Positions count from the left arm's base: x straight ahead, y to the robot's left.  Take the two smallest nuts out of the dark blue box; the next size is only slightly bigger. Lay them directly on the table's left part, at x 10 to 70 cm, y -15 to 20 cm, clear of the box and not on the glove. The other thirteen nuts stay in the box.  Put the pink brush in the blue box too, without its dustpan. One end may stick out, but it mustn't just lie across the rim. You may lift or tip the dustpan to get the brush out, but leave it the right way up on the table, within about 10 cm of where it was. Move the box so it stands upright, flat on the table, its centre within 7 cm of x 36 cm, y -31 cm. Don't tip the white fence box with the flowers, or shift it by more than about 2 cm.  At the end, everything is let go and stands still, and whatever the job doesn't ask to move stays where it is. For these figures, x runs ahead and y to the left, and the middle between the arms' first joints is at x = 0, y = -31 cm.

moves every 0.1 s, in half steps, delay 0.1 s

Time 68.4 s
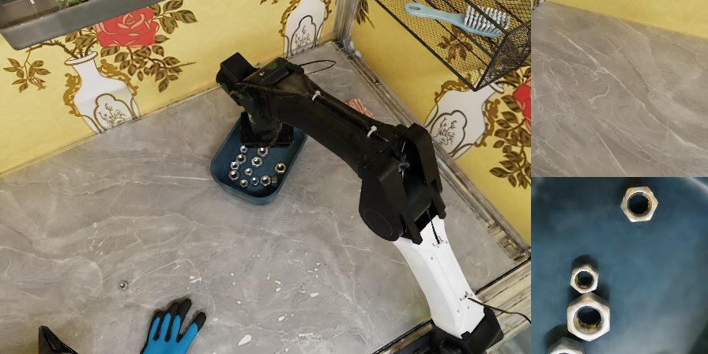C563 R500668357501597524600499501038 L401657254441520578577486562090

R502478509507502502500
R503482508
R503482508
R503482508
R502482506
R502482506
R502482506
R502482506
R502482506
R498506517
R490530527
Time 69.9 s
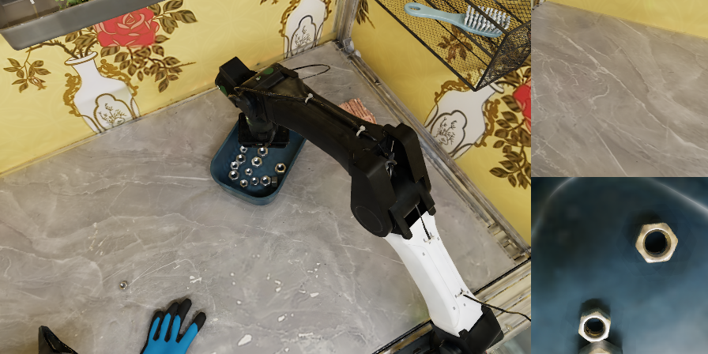C563 R498678361502597524600498499038 L401657254441520578577486562090

R486522528505504504500
R488514524505504504500
R493518518
R497518512
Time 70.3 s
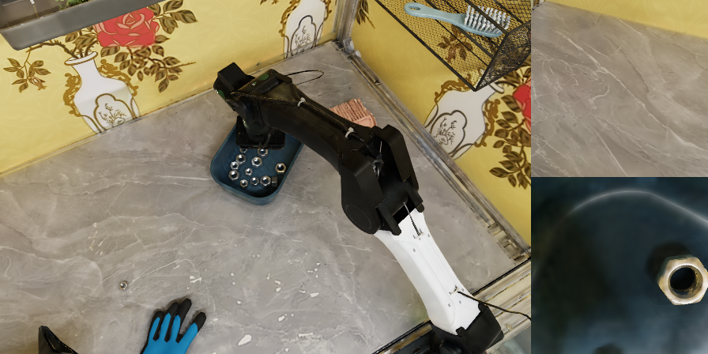C563 R496681364501597525600499498038 L401657254441520578577486562090

R498518511
R500516510
R502522506
R505528504
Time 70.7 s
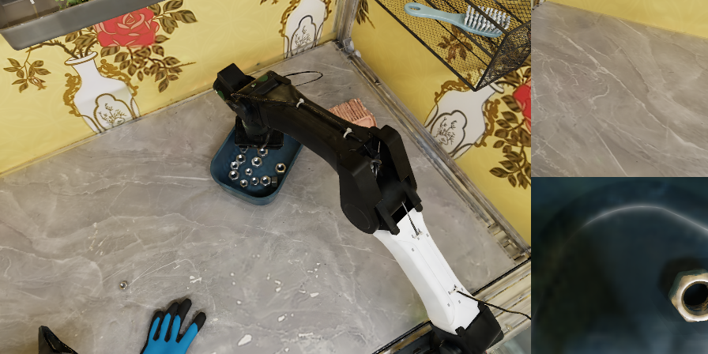C563 R495682365500596527600501497038 L401657254441520578577486562090

R505530504
R505524504
R505518504
R504514502
